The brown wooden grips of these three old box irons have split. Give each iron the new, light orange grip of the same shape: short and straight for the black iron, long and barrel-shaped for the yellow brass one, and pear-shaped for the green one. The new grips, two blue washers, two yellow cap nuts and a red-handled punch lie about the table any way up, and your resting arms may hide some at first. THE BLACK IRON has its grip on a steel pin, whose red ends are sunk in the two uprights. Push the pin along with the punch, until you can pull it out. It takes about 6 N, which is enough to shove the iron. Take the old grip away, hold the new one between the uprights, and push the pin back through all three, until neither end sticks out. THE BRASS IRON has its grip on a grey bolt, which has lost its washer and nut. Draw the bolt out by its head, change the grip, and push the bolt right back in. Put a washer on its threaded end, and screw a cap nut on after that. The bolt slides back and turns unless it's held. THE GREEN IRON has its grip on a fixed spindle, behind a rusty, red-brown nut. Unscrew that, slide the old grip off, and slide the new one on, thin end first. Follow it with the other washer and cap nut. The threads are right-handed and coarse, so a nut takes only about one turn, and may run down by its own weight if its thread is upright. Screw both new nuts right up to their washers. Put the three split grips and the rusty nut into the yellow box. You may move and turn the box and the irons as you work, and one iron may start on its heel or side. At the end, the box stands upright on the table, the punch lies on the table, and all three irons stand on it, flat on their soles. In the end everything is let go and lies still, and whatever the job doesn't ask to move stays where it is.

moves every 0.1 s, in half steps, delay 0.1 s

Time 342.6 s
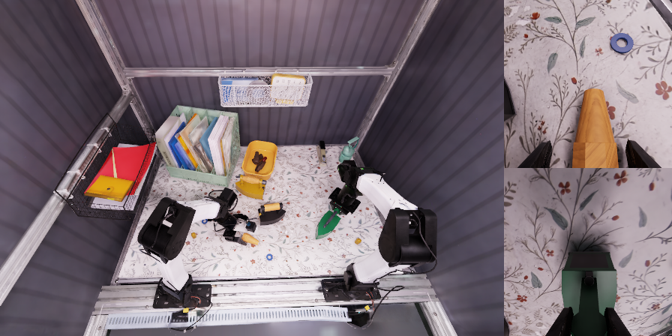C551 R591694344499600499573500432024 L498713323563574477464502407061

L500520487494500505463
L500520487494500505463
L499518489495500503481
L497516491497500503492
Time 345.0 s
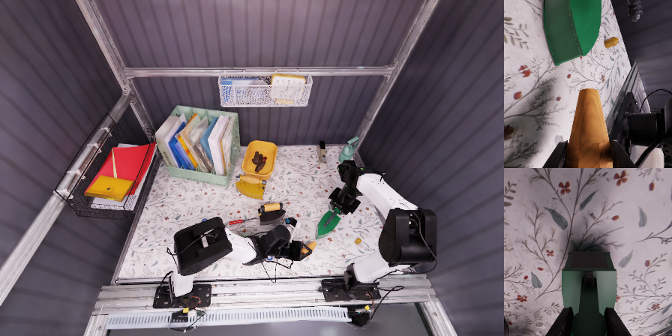C551 R591694344499600499573500432024 L556703312588546509546418465033

L544414553506484468490
L531424543508490475490
L521438536510492480490
L517442532510492482490
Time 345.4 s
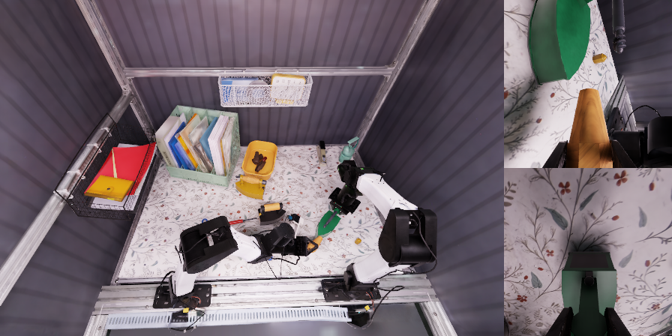C551 R591694344499600499573500432024 L560700314591540512542414470033

L517444532510492482490
L517444532510492482490
L516448530511494485490
L511462520508496488490
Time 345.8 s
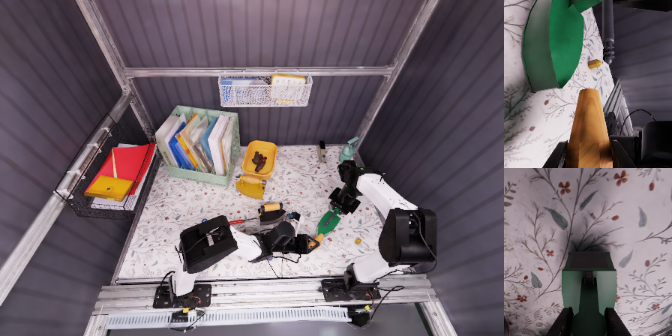C551 R591694344499600499573500432024 L562697316592536514539413469033

L503476509506498494490
L499488502
L500492500
L499494498
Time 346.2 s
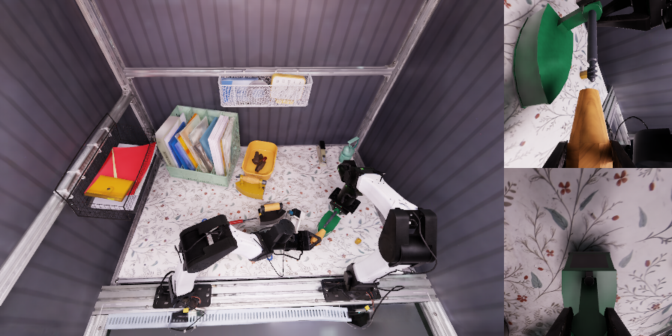C551 R591694344499600499573500432024 L563694319593533517536412468033

L499494498
L499494498
L499494498
L499494498
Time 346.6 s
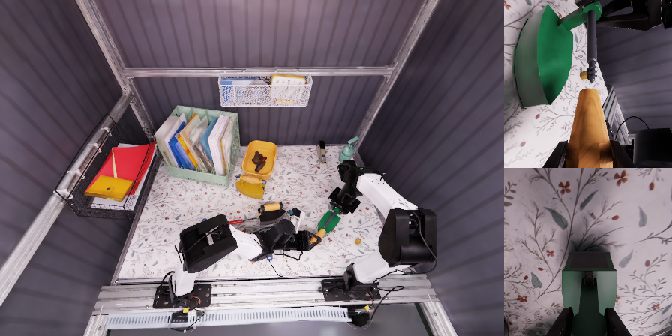C551 R591694344499600499573500432024 L563694319593532517536413467033

L499496498
hold
hold
L499504498
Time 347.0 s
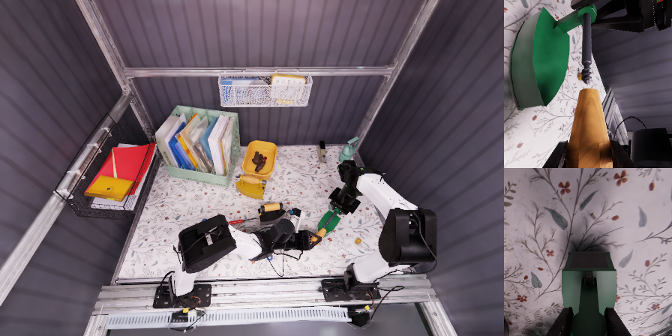C551 R591694344499600499573500432024 L563692319593532517536413467033

L499504498
L498502501
L496502505498498499490
L496500507
L497500510
L495500509
L496500507
L498500506
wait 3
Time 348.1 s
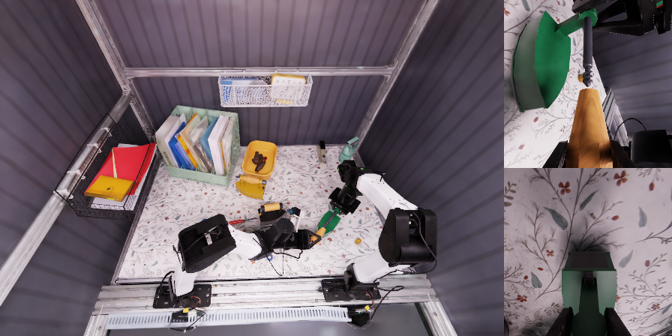C551 R591694344499600499573500432024 L562692320593531518536413467033

L501500504
L503500505
L506500506500498500490
L510500507
